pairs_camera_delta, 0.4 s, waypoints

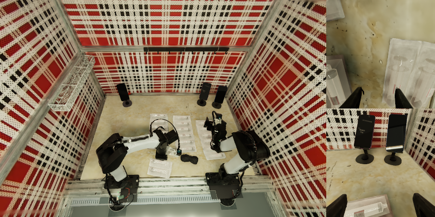R 373 80 972, 19 -63 76, 98 12 -15, 94. L -1 303 851, 7 65 75, -12 76 -64, 47. Camera 910, 2 -62 -78

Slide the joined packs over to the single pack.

R: position x=+0 y=+0 z=+0 | L: position x=-14 y=+20 z=-28 rotation rx=+2.2 ry=-1.2 rz=+6.5
